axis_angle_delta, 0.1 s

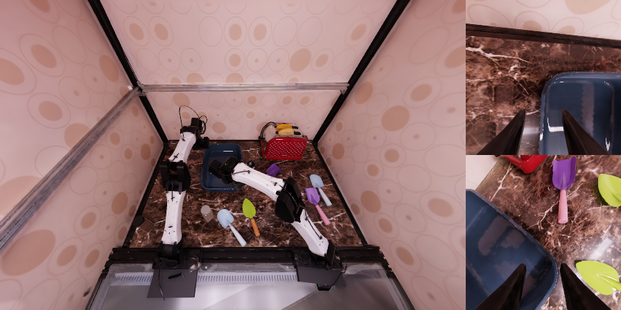R 345 19 114, 44 -34 -83, -77 -61 -16, 50. L 587 247 110, 42 -9 -90, 3 -99 11, 51. Camera -54 64 798, 64 -1 -77, -1 -100 0

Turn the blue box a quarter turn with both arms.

right position: -0.8 -0.6 -0.3; rotation: -0.91 0.41 0.02 3.5; gripper: 5.0
left position: -0.2 -0.3 -0.4; rotation: -0.15 0.85 -0.50 0.9; gripper: 5.0
